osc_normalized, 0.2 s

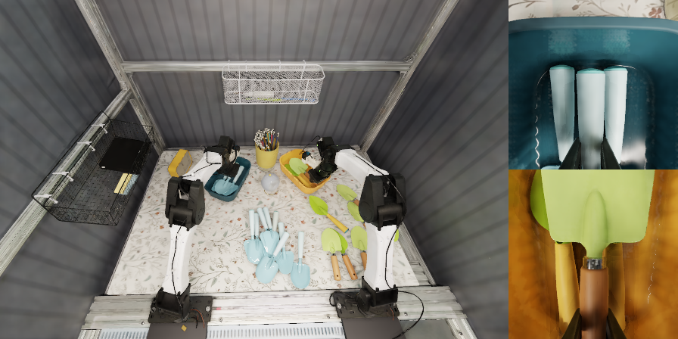R 489 -229 51, 22 13 -97, 52 -85 0, 23. L 545 166 45, 36 -13 -92, -40 -92 -3, 19. Camera -49 60 799, 63 -1 -78, -2 -100 -1

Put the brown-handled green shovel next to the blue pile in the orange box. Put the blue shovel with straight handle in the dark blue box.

[0.000, -0.002, -0.022, 0.000, 0.000, 0.000, 1.00, -0.001, 0.000, -0.016, -0.002, -0.004, 0.000, 1.00]
